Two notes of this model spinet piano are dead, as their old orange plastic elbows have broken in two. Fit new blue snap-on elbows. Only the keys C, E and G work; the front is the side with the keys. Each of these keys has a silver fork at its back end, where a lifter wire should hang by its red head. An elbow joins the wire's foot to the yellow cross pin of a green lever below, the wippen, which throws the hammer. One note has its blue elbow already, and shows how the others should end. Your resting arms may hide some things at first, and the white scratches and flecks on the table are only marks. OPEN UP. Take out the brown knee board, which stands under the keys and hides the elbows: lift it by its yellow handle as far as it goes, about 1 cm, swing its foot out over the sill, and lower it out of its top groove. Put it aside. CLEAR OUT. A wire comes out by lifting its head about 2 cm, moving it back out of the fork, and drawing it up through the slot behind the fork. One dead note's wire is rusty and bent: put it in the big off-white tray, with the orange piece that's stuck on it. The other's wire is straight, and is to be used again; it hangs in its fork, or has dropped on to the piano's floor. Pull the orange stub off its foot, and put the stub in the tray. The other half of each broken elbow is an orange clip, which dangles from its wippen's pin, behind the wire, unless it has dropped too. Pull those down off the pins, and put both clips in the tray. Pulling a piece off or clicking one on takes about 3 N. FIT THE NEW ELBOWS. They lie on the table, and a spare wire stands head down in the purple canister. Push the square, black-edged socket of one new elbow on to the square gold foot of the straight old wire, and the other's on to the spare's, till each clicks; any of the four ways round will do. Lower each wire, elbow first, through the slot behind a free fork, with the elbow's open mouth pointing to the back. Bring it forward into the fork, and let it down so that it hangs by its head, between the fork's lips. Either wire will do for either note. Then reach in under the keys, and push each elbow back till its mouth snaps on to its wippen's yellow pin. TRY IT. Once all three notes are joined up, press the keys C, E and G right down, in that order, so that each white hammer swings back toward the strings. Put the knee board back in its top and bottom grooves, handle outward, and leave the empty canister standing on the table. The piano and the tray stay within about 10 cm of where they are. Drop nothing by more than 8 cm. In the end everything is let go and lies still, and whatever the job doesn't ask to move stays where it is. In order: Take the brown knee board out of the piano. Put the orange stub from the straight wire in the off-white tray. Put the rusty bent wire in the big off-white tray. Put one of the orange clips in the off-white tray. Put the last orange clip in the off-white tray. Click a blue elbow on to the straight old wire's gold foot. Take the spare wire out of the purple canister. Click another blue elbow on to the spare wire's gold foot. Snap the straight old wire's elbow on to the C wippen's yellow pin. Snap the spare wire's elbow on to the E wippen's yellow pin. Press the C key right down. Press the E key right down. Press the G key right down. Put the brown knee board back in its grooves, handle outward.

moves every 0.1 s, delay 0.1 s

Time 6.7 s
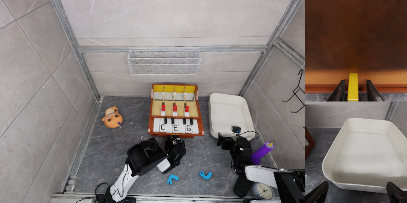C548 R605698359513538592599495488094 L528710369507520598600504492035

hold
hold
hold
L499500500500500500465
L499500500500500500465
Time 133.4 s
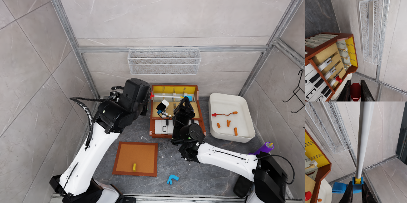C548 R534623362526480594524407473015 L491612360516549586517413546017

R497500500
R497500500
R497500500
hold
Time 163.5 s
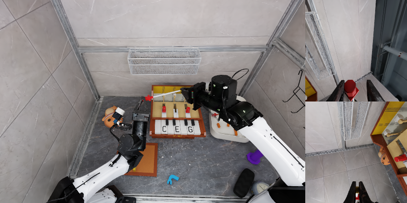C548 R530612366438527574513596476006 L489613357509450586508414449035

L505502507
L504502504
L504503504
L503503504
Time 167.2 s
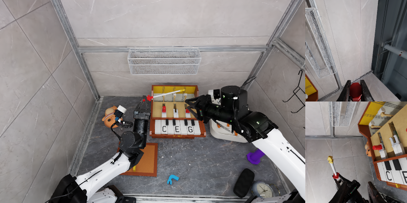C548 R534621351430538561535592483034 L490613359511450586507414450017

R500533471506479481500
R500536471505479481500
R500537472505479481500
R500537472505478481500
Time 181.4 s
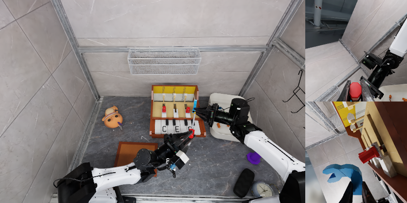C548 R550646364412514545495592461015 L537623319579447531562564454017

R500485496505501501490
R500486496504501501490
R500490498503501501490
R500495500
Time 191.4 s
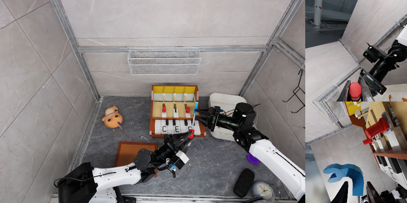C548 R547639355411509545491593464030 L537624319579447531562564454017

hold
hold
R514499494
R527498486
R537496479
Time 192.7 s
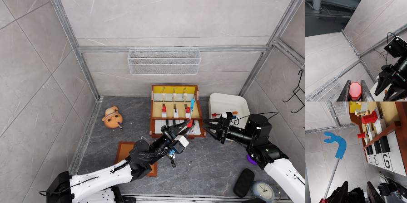C548 R554641339415517550509598482031 L534611325578457546563554444017

R499541481513508476500 L498506540469493512490
R500543485513508475500 L497504539469493511490
R502544488513509475500 L498505538468494511490
R503545492514509475500 L498508538468494511490
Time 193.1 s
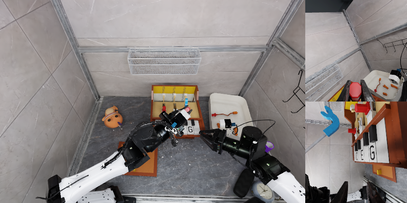C548 R550649331421526555529596497031 L532605336577476560563543436017

R504546494515510475500 L498510538468494511490
R504545498515510476500 L498511539469495511490
R505541501516510478500 L498512540469496510490
R507527505514509484500 L499517529476498509490
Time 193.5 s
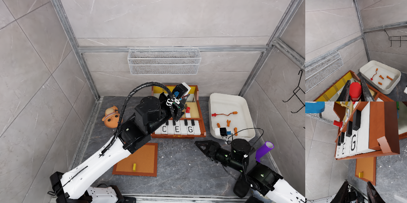C548 R547663326430536561551586508031 L531599350572498569566529431017

R507522507514508486500 L501522528480500507490
R506519507513507487500 L502525531483501506490
R503524504513506486500 L502518540486501504490
R503522503509505489500 L503513529490501503490
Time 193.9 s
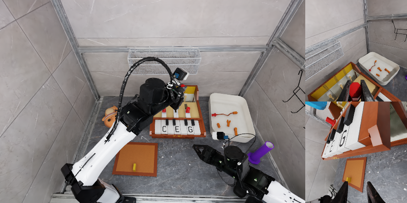C548 R547669326438538569564576515031 L530602361570515570567520429017

R504523504509505489500 L504516526492503502490
R504522505511506489500 L504518526493503501490
R502526503511505487500 L505517533494503500490
R503522503509504490500 L504515529495502500490
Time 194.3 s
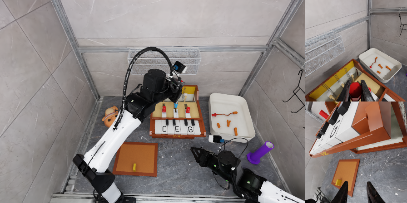C548 R546676326444539573572566520031 L531606372569523569567515427017

R504521504510505489500 L505510515497502500490
R503521504512505489500 L504503502
R501525502512505488500 L502496498501502498490
R504519502509505491500 L501494498502502498490
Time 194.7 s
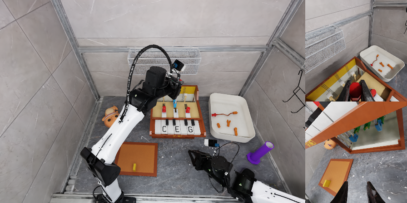C548 R544684326449539577580555525031 L531611378569527567567512427017

R506512504509505493500 L501494498
R506507504509505495500 L501494498
R505512502507504494500 L501495499
R505515500506503494500 L500495500
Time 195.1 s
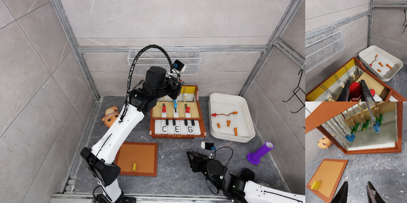C548 R544688327454537581585546527031 L532611377570527566566512426017

R506513500505503494500 L500496500
R506512499505503495500 L499497500
R506512499505503495500
R506512499504503495500
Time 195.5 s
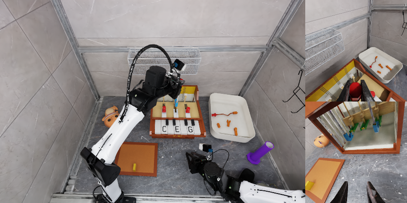C548 R543691327457536583587540528031 L532609377571525566566512426017

R507509499503503496500
R507506499502503498500
R508505498
R508507498
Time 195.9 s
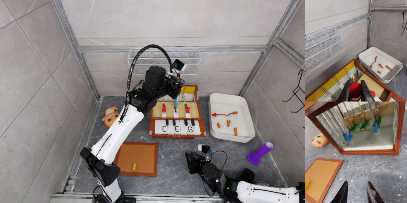C548 R543691328458534584588538528031 L532609377571525566566512426017

R508508497
R507509497
R506507497
R504503499
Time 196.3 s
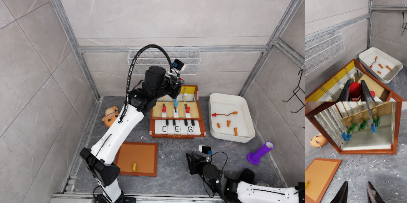C548 R544693327460535585589537527031 L532609377570525566566512426017

R502501500
hold
hold
hold
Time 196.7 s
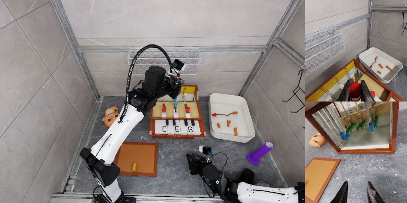C548 R545693327461535585589536527031 L532609377570525566566512426017

L499506502
L498510504499499500490
L499511503
L500507502
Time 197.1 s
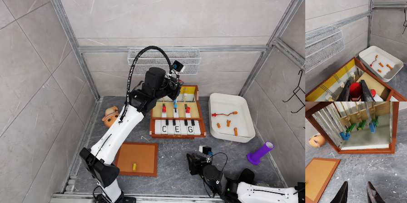C548 R545693327461535585589536527031 L531612378570527566566512426017

L501503500
L500500500
L500499501501500498490
L501502502
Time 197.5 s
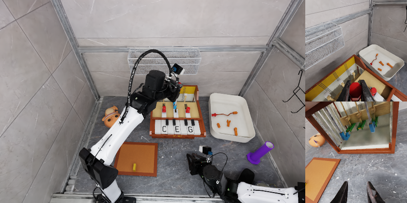C548 R545693327461535585589536527031 L531615378570527566566512426017

L501503505497500499490
L502504508494500500490
L502504507494500500490
L504508508493501500490
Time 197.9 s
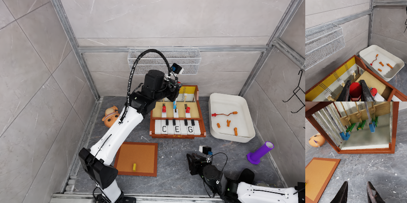C548 R545693327461535585589536527031 L530614379570526567567511426017

L505515508491501501490
L505518508492501501490
L505518508494500501490
L505517505495501501490
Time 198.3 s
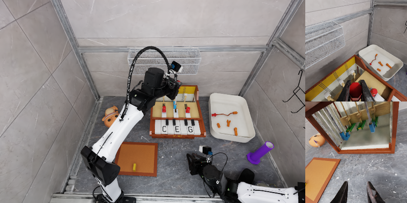C548 R545693327461535585589536527031 L530615380570528566566508426017

L505516505496501501490
L504515505496500501490
L504515505496500502490
L503515505496500502490
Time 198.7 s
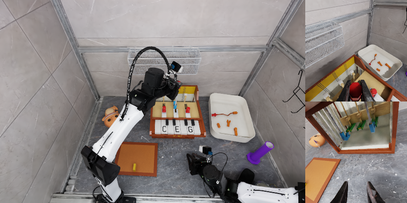C548 R545693327461535585589536527031 L531615380571528565566507425017

L503515505496500502490
L503515505496500502490
L503514505496500502490
L503514504496499502490
L503513503497499502490
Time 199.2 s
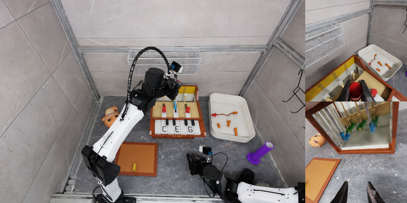C548 R545693327460535585589536527031 L531617381570530564566506425017

hold
L498490497
L498489497503500498490
L498489497503500498490
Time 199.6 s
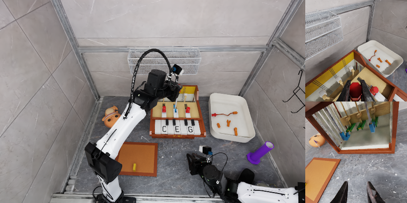C548 R545693327460535585589536527031 L532622382570534563566505425017

L498489496
L498489497
L498490497
L498491498
L499494498
L500498500
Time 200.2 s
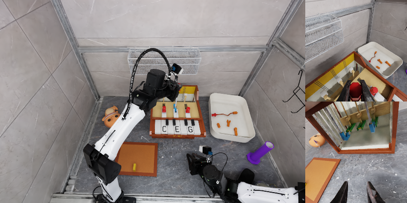C548 R545693327460535585589536527031 L531619381570532564566505425017

hold
L501502502
L501502501
L501502501
L501502501
L501502501
R490505510502503497492 L501511502
R481510520504506494492 L502519503498500501490
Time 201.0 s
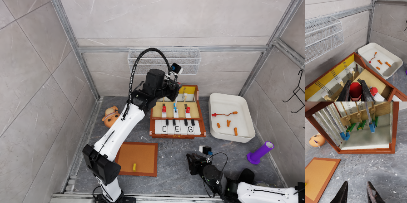C548 R545694327460535585589536527030 L531619381570531564566506425017

R474512529506508491500 L501525503
R468502533509509493500 L501520501
R466491536512511495500 L500519499
R467493535512511494500 L499514498501500498490
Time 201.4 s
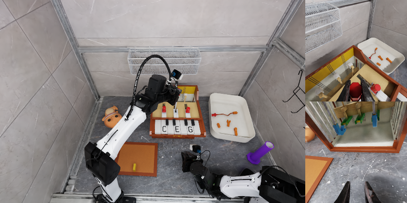C548 R537702334470538587594525522024 L532630382569536563566504425017

R469496534511512492500 L499510496
R471499533511513490500 L499508493502500498490
R472500532510513490500 L499509491
R472499532510513489500 L498511491
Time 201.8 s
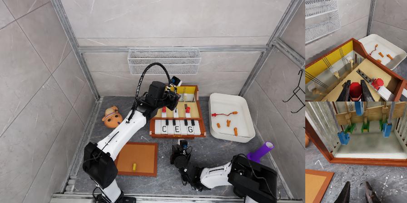C548 R526703345480532593598516515024 L531638381569536563566504425017

R473500531510513488500 L498517491500500499490
R474500530509513488500 L499522490498500500490
R481501532508511489500 L499526492497500501490
R489501532506509490500 L499521496
